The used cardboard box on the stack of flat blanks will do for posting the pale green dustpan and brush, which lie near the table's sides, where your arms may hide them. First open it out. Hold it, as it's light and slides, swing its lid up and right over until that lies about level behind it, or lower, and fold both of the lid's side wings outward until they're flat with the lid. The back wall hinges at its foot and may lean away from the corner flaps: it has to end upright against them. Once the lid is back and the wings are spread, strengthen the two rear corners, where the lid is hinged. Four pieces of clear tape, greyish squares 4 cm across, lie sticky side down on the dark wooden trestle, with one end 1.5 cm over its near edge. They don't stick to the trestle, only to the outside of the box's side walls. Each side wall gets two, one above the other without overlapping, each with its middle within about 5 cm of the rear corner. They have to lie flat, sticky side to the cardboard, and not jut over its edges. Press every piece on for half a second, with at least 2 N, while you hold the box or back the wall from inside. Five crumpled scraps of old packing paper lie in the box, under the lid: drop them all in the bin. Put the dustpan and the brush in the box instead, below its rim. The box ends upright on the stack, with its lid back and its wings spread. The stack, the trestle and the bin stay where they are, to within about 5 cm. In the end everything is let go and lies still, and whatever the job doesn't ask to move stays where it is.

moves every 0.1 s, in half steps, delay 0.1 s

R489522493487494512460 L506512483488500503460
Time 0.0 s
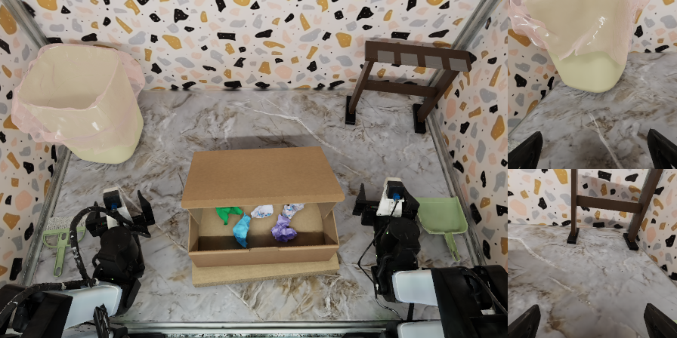C561 R580689342515519597599491487093 L415688334461517590591519536093

R478542487475488525460 L512524466477500507460
R467544476465484544460 L535502443479510509460
R460538469459482559478 L554486427481518508460
R455520463455486574488 L582464414494534503460
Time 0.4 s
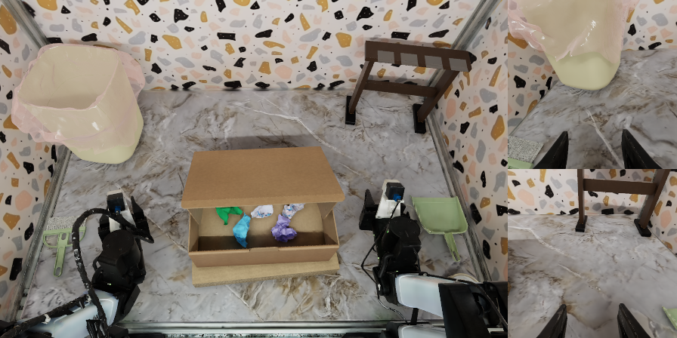C561 R578693340507530595600502492040 L420684329465518592593521531036

R453508461452488582500 L600456407500546498475
R452498455446492585500 L612456406503560492493
R456496449442496586500 L614450408507566489500
R457492443440500584500 L618436411505572487500
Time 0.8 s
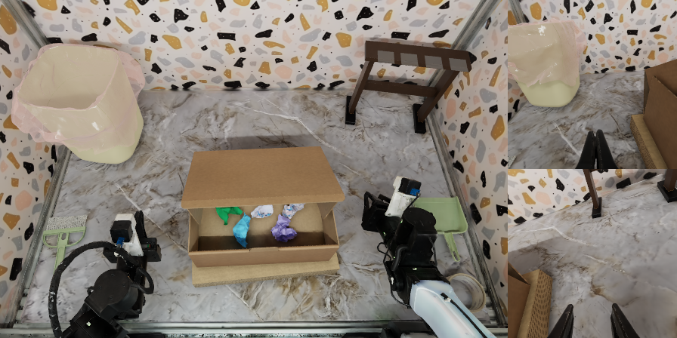C561 R573689336489544589593536493033 L439670315497506600599510502000

R458488439439502582500 L622414413506574483500
R458482433437506578500 L620412423500566486500
R459474430437508576500 L617418434499560490500
R459468428436512574500 L605442453496546498500
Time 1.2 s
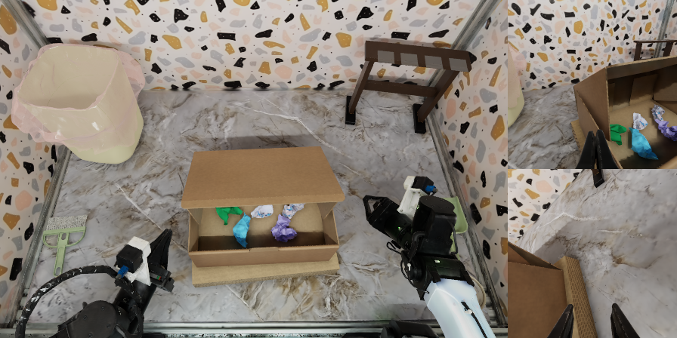C561 R569684330472558577573565478033 L460657301538501593593503462000

R461466426434514572500 L593460467494536501500
R461468426432518569500 L568468478496524500500
R461466426431518567500 L548466484498516496500
R463470426429520565500 L527464491501510490500
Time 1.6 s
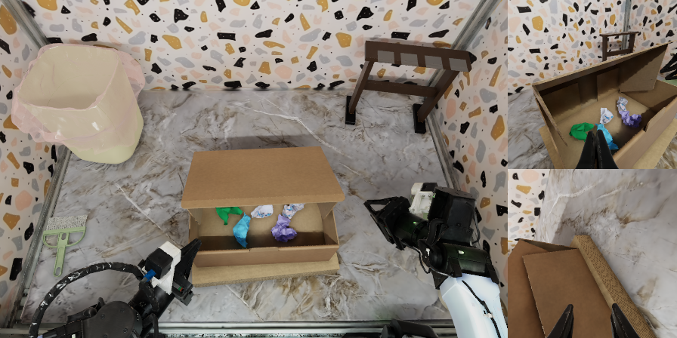C561 R565677322458565563547575453033 L474655296554508584584507446000

R463470424427522563500 L513464494501506488500
R463468426425524561500 L508466497503502488500
R463466426425524561500 L506466497503502488500
R465466428425526559500 L506466497503502488500
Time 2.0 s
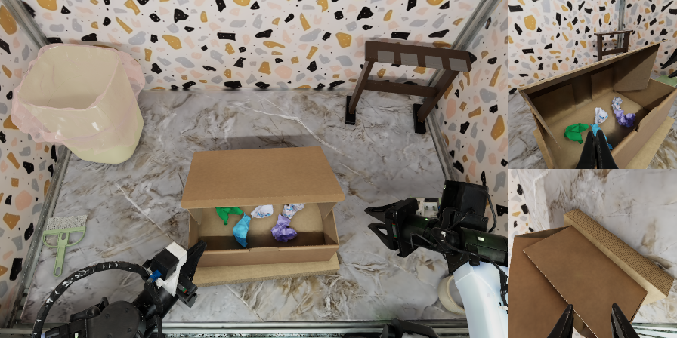C561 R561671314447570548519565427033 L476654296556509582582507444000

R465464428422528558500 L506468497503502488500
R464462432422526554500 L506472499501502490500
R464460436424526552500 L504482500501502494500
R469462441429524547500 L502492500
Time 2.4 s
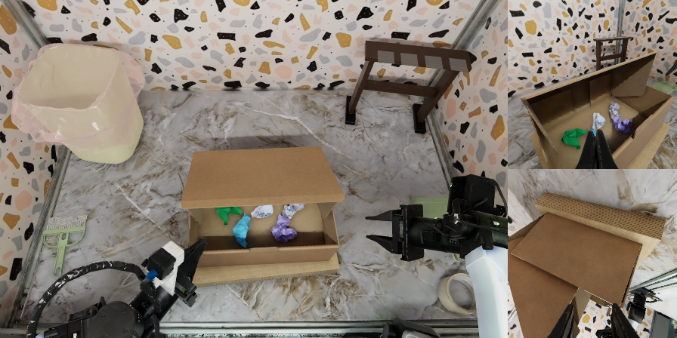C561 R559667308436569533495539408033 L476651295557506582582504443000

R471464447435522542500
R477468456446518535500
R477470462453516530500
R483476472467510524500
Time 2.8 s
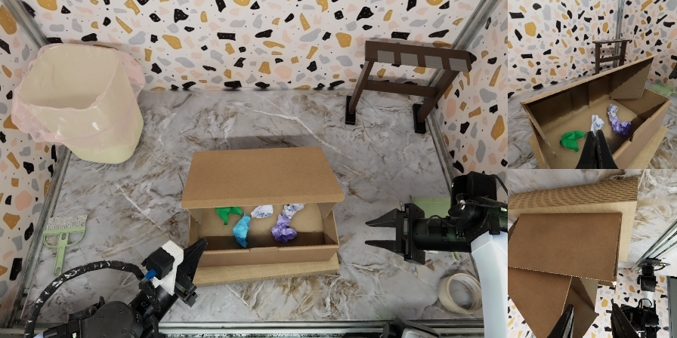C561 R557664304429566523481513403033 L476650295557505582582503443000

R485478480476508519500
R488482483482504514500
R488482485485502512500
R490482485487502512500
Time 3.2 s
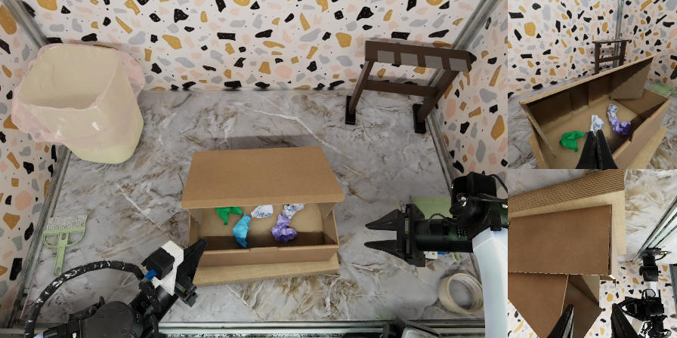C561 R556663303427565521477505403033 L476650295557505582582503443000

R488484485489502511500
R488486483489502511500
R490488485491502509500
R493490489493500507500
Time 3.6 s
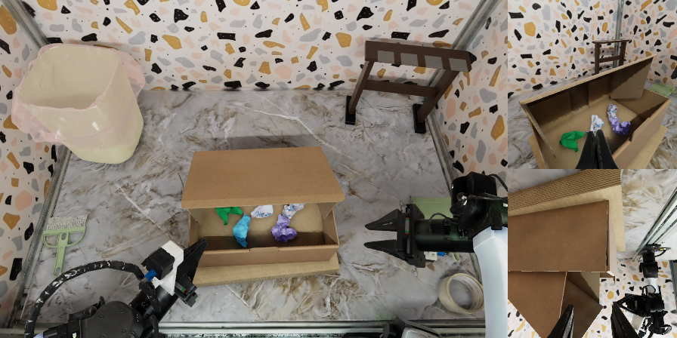C561 R556662302425563520476502403033 L476650295557505582582503443000

R497494492495500505500
R498498496
R500500498
hold
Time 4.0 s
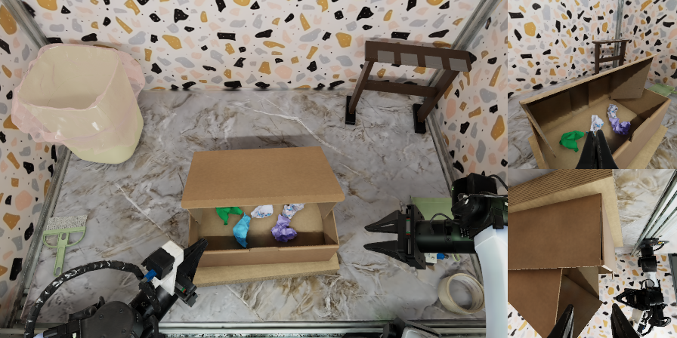C561 R555660301424562518476498403033 L476650295557505582582503443000

hold
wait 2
R492506501504490498491
R482510500506480497491
R470514500506470497495
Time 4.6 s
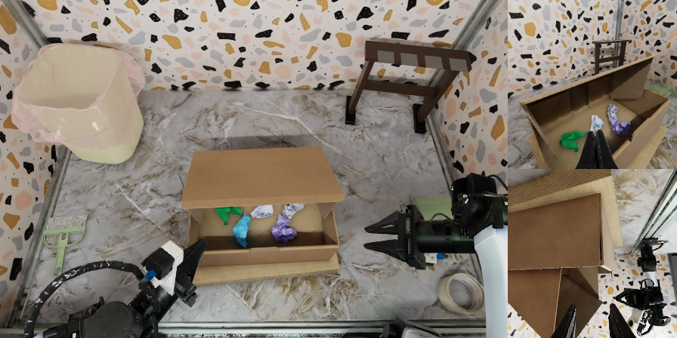C561 R555661301423562517477498403027 L476650295557505582582503443000

R460518503506462497500
R457520507506466497500
R457522513506472499500
R459522513508486499500
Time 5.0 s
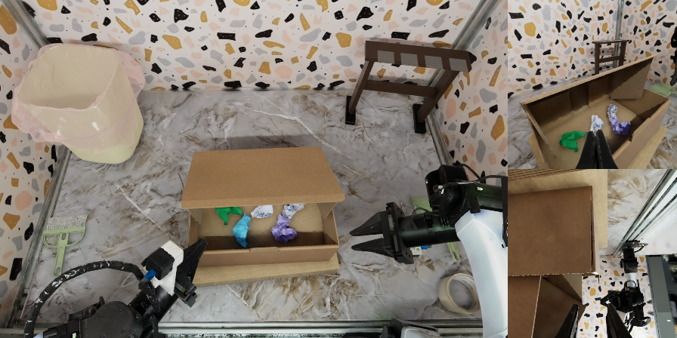C561 R548663300421562502495496400025 L476650295557505582582503443000

R459520515506496499500
R463524511504500500500
R466526506
R474528505
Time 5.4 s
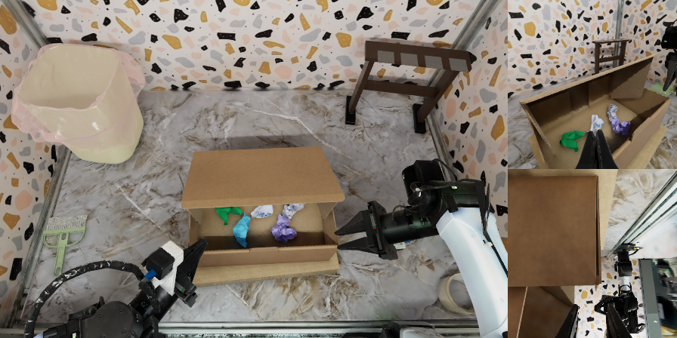C561 R542666301422562497502498400025 L476650295557505582582503443000

R478530503
R484526500502502500500 L507494511502500496500
R485522496502500500500 L515488522503502492500
R490514497 L519488542503500492500
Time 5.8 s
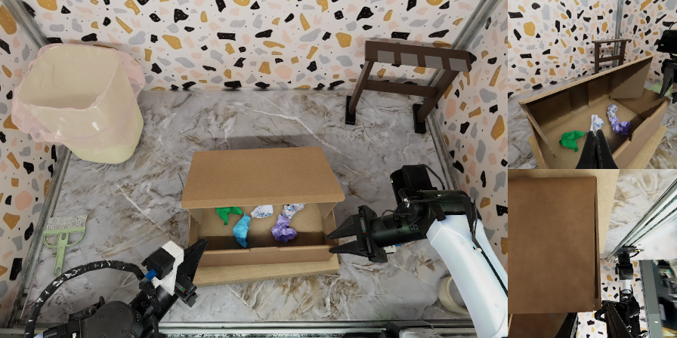C561 R538670300422562497502498400025 L477650296557505582582503443000

R494510499 L522488552505498491500
R496506500 L523488554505496493500
R498506498 L523482554507496491500
R498506498502500500476 L519484554505496493500
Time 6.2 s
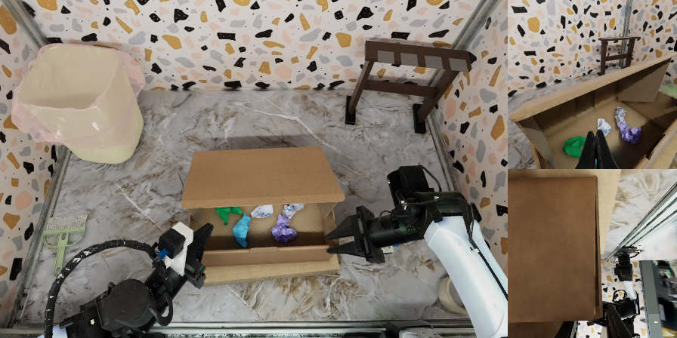C561 R538671300422562497502498400025 L479653304553508584584503446000

R498506496502500500476 L517482556505494493500
R498506498502500500492 L517472554502496498500
R498506498500500500493 L517462556498496502500
R500506500500500498493 L514430563493496505500
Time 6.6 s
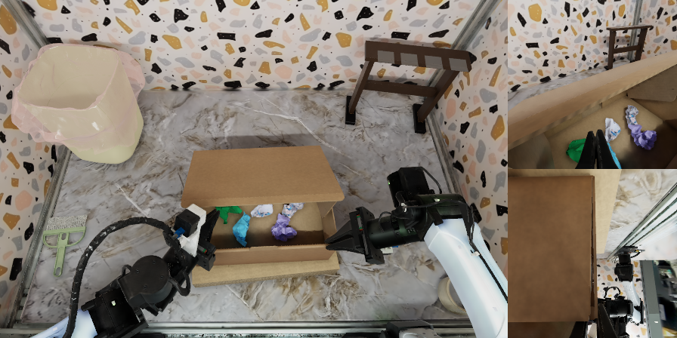C561 R538671300421562498501498400008 L481657314549514586586505450000

R500506500500498498493 L510410569485494508500
R500506500 L514410585475490513500
R502506500 L520424596468486518500
R502506500 L523454608460482521500
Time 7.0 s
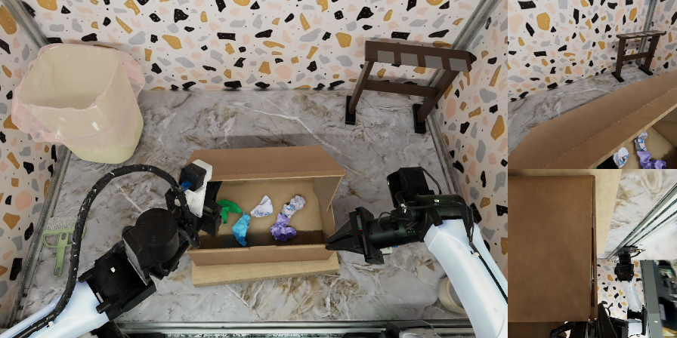C561 R537671300421561498501499400008 L483641327543520588589505455000

R502506500 L522474614458482521500
R502506500 L521486622458482517500
R502506500 L523492628461482515500
R502506500 L518506633469488510500
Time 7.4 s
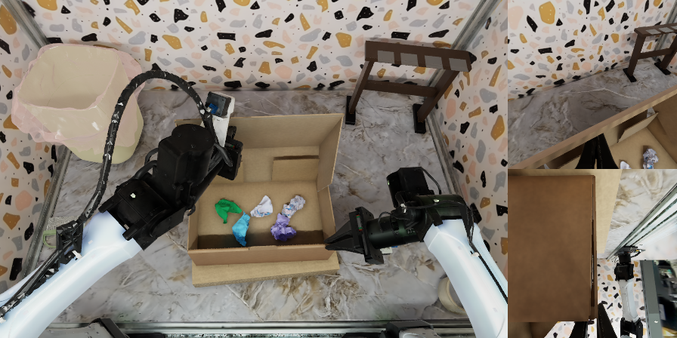C561 R537671300421561498501499400008 L490631348533538586592505462000

R502504500 L512520636477494507500
R502504500 L496546633480496504500
R502504500 L492560632484498504500
R502504500 L492586620484498504500
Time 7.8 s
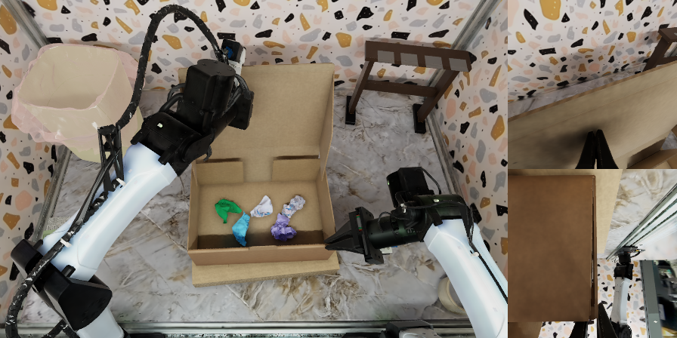C561 R537671300421561498502499400008 L492632371527548583594503467000

R502504500 L494600614485500506500
R502506500 L493624590477500509500
R502504500 L491640574473500509500
R502504500 L485656544461500515500
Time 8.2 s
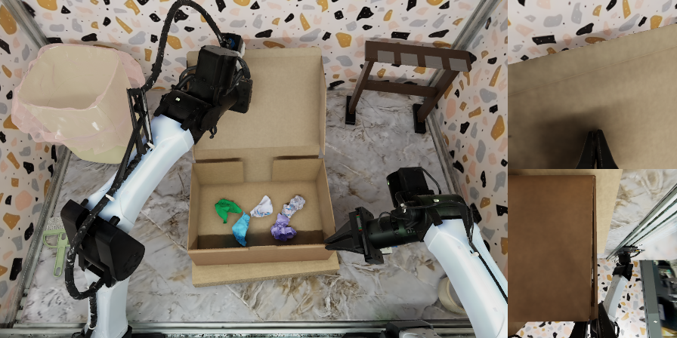C561 R537671300421561498502499400008 L491649389524556579595502469000

R502504500 L485664524454500516500
R502504500 L484654502452500516500
R502504500 L486648484452500516500
R502504500 L486624471458500515500
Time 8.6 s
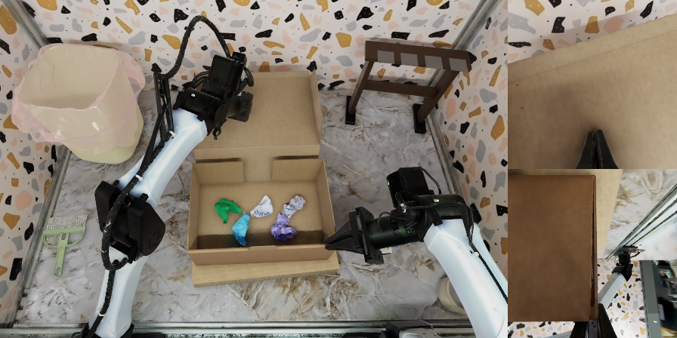C561 R537671300421561498502499400008 L490672393520573566595503469000

R502504500 L488602467463498512500
R502504500 L491574473473498507500
R502504500 L496552480480498504500
R502504500 L497534490488498503500
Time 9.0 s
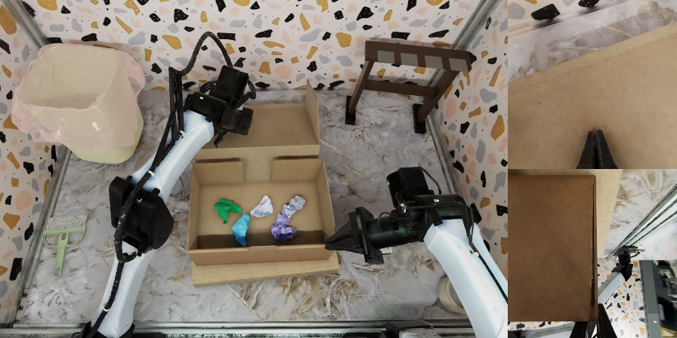C561 R537671300421561498502499400008 L489685389516583553595503468000

R502504500 L497526494492498503500
R502504500 L498524496494498503500
R502504500 L498522496494498503500
R502504500 L498524496494498503500
R502504500 L498522496494498503500
R502504500 L498522496494498503500
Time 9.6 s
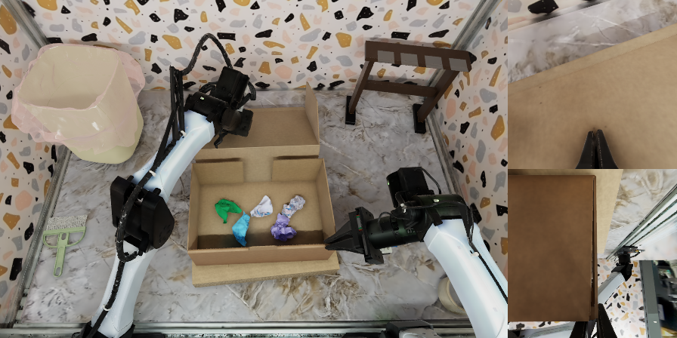C561 R537671300421561498502499400008 L488686389515584552595502468000

R502504500 L498520496
R502504500 L498510498
R502504500
R502504500 L498494500
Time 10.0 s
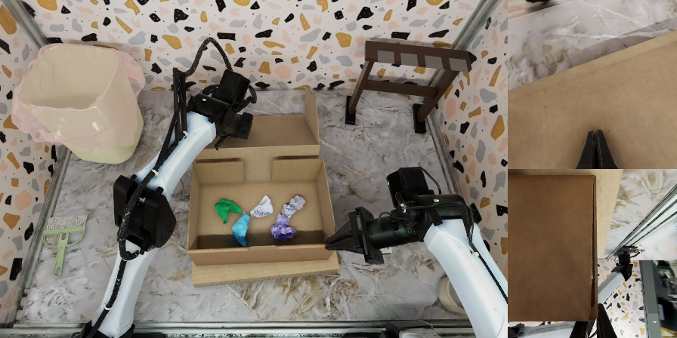C561 R537671300421561498502499400008 L488689388514586549595502469000

R502504500 L500494502
R502504500 L500494502
R502504500 L500494502
R502506500 L498496502
R502506500
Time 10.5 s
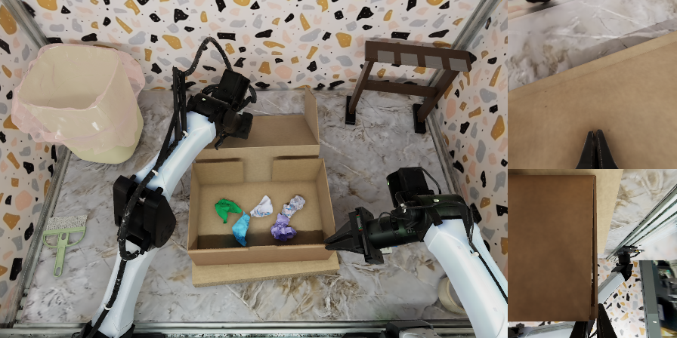C561 R537671300421561498502499400008 L488689388514586549595502469000

R502504500
R502504500 L505484493506502497500
R502504500 L510470485511504495500
R502506500 L517446458504506498500
R502504500 L529404438500510500500
R502504500 L554386431502512498500
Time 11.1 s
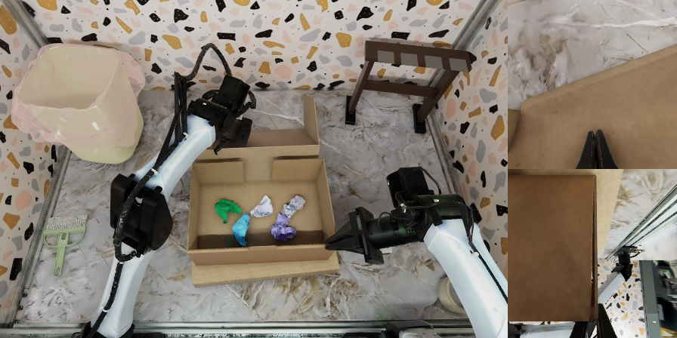C561 R537671300421561498502499400008 L488691385513587547595503468000

R502504500 L570390425502512498500
R502504500 L555424425498508498500
R502504500 L538454429492504501500
R502504500 L512484436488500503500
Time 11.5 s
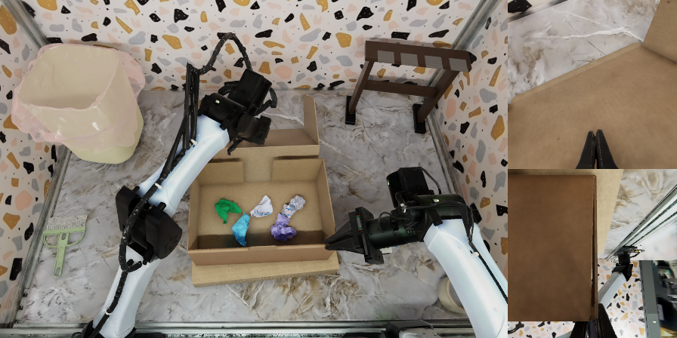C561 R537671300421561498502500400008 L501678376518586547592502461000

R502504500 L499486444488498503500
R502504500 L492482453490498503500
R502504500 L492480451490500503500
R502504500 L492482447488500503500
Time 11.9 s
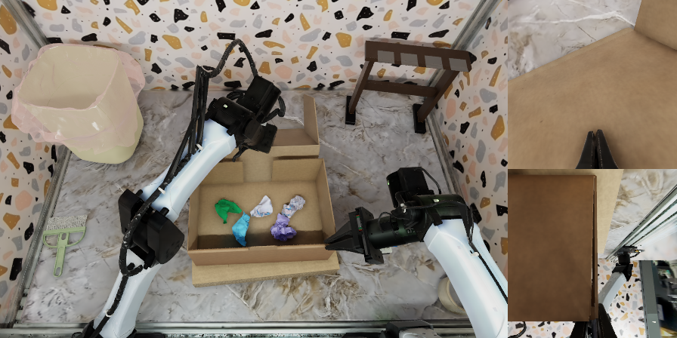C561 R537671300421561498502500400008 L502678370516589544592502462000

R502504500 L493484438486502504500
R502504500 L494486434486502504500
R502504500 L496490430485504506500
R502504500 L498494434484504504500
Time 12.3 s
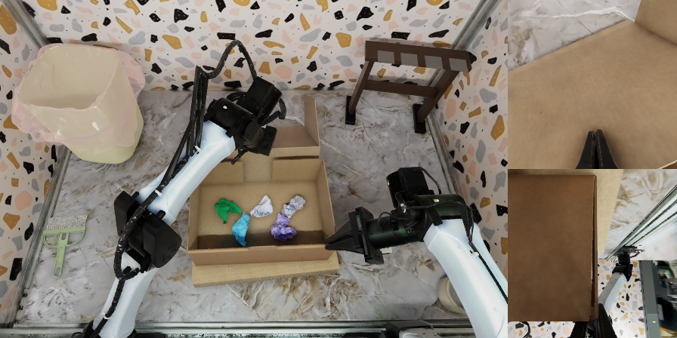C561 R537671300421561498502500400008 L502677367515589543593502463000

R502504500 L499496440484506504500
R502504500 L500496450488506501500
R502504500 L503496459492506501500
R502504500 L501496460494506499500
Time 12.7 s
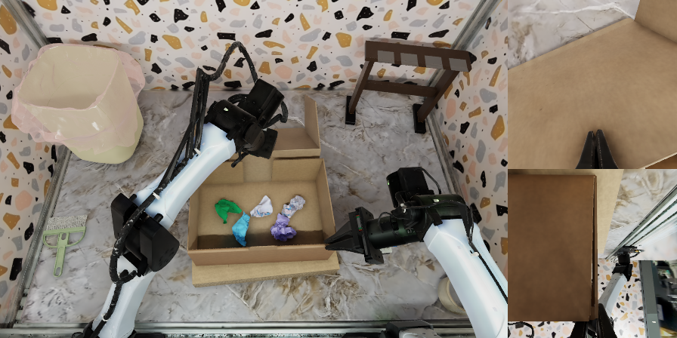C561 R537671300421561498502500400008 L502676364515589542593502463000

R502504500 L501498462496506498500
R502504500 L494490464494506499500
R502504500 L486482471494504501500
R502504500 L478470488498494502500
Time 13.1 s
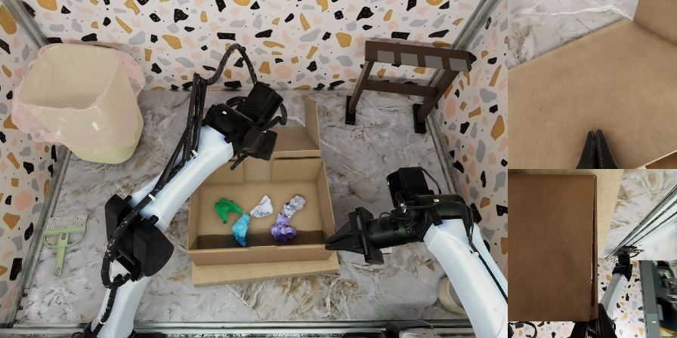C561 R537671300421561498502500400008 L502675363516588544593502463000

R502504500 L468456502502484504500
R502504500 L458450515515466504500
R502504500 L451458528525450507500
R502504500 L437480526526438513500
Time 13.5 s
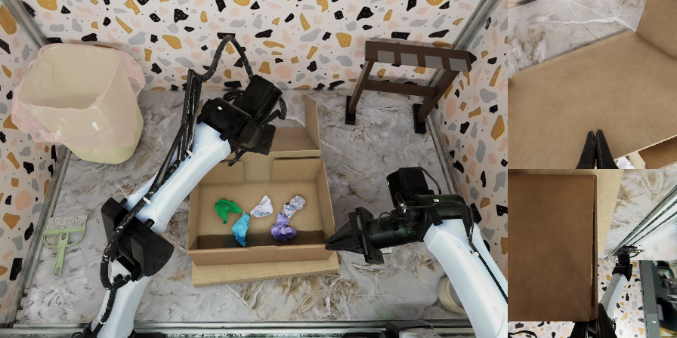C561 R537671300421561498502500400008 L499669365512587549596504471000

R502504500 L430472524532430514500
R502504500 L438468520532436514500
R502504500 L445472515530442513500
R502504500 L455478511524454511500
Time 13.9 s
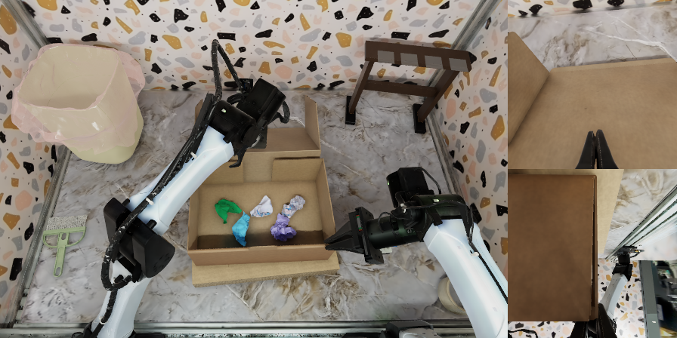C561 R537671300421561498502500400008 L491667368490580560599512501000

R502504500 L461486513519462510500
R502504500 L473496509511474509500
R502504500 L483502506507482509500
R502504500 L488502501503490508500
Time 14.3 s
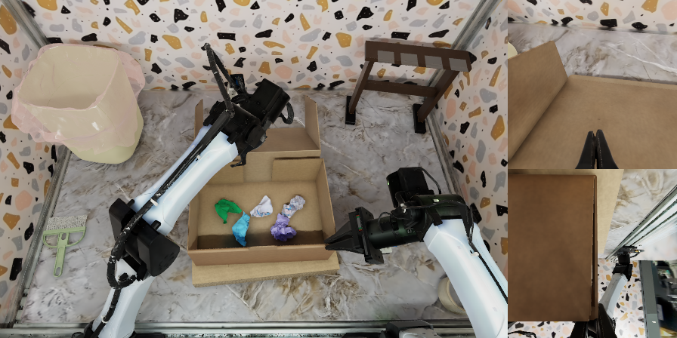C561 R537671300421561498502500400008 L488664371478573564597513519000

R502504500 L492502497501494508500
R502504500 L491502495499496506500
R502504500 L492502497501498506500
R502504500 L492506497499498506500
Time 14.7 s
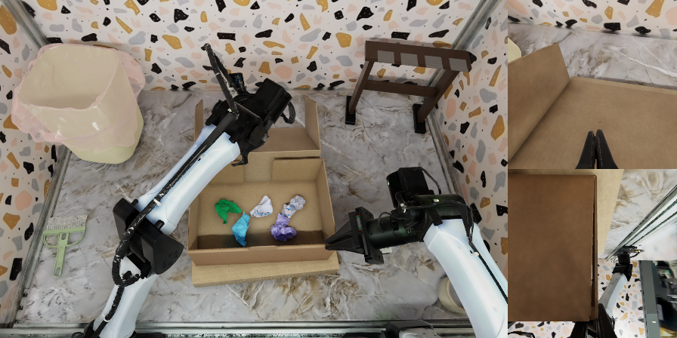C561 R537671300421561498502500400008 L488664371476572565597513522000

R502504500 L491506495499498506500
R502504500 L494504497
R502504500 L496504497
R502504500 L496506497
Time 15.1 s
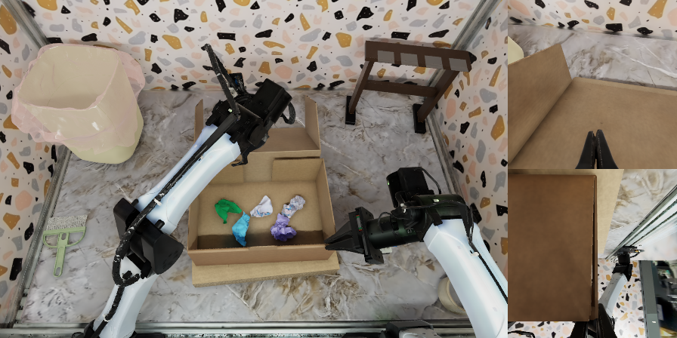C561 R537671300421561498502500400008 L487664371474572565596514523000

R502504500 L498506496
R502504500 L498504498
R502504500 L500500498
R502504500
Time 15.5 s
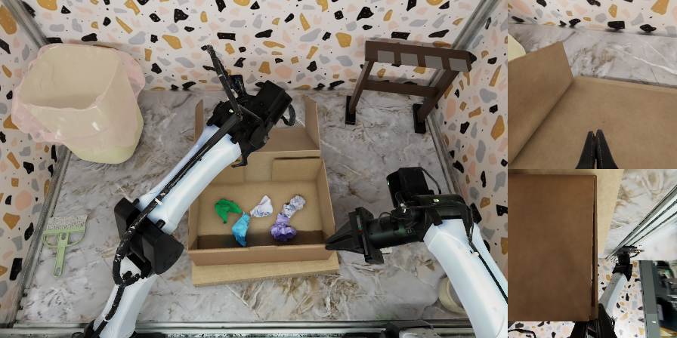C561 R537671300421561498502500400008 L487665371473572564596516523000

R502504500
R502504500 L510504501496512497500
R502504500 L521512504491522491500
R502504500 L523518503484532488500
R502504500 L526506501482540482500
